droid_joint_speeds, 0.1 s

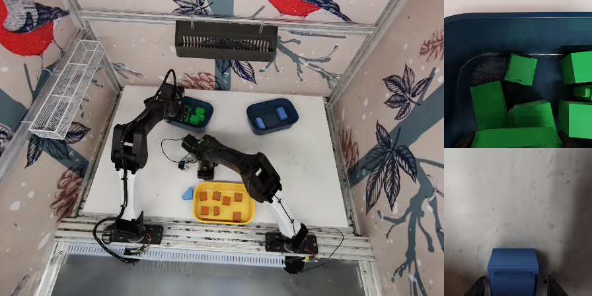R joints 54 132 108 -66 0 -38, 269 49 18, -1 -2 -100, 100 1 -1, 49. L joints -9 129 103 -31 4 7, 559 208 65, 53 -13 -84, -28 -96 -2, 64. Camera -121 -16 978, 48 1 -88, 6 -100 2

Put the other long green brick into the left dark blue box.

[0.00, 0.01, 0.01, -0.01, 0.00, 0.00, 0.52, 0.01, -0.01, -0.03, 0.02, 0.02, 0.02, 0.68]
